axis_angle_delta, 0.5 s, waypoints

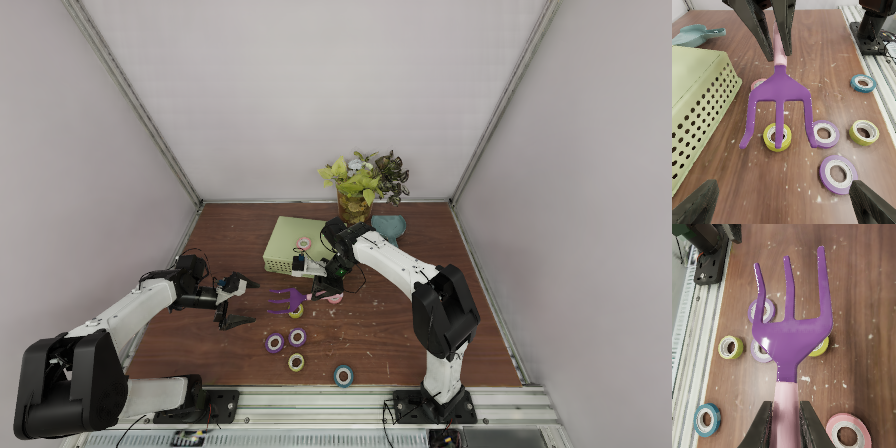R 252 5 133, -29 58 -76, 95 7 -30, 19. L 227 180 131, 10 -87 -48, -100 -9 -3, 94. Camera -53 -65 796, 65 1 -76, 0 -100 -1

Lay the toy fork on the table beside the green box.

right position: -1.4 -0.3 -0.2; rotation: 0.03 0.94 0.33 3.0; gripper: 0.0
left position: -0.6 -0.7 0.8; rotation: -0.80 0.56 0.22 2.8; gripper: 9.5
